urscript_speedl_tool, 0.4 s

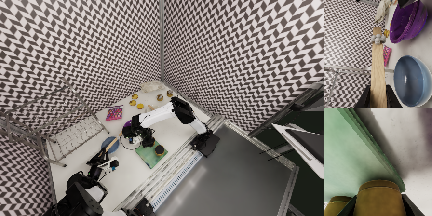R -82 714 296, 20 98 2, -18 2 98, 62. L -333 640 210, 7 9 99, 25 96 -10, 19. Camera 765, 0 77 64, 100 0 0

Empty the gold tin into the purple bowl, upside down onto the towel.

speedl(in_tool([0.000, 0.000, 0.000, -0.01, 0.00, 0.00]), a=5) # right
rq_move(197) # right
speedl(in_tool([0.000, 0.000, 0.000, 0.00, 0.00, 0.00]), a=5) # left
rq_move(255) # left
